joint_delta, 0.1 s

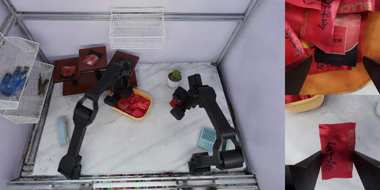R joints 6 83 65 -57 -14 -40, 293 -233 131, 23 28 -93, 74 -67 -2, 46. L joints -29 137 124 -85 0 90, 381 99 56, -12 7 -99, -87 47 14, 83. Camera -101 -14 967, 48 -3 -87, -3 -100 2

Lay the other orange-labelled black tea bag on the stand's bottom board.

R500500500500500500495 L496531535485483507502
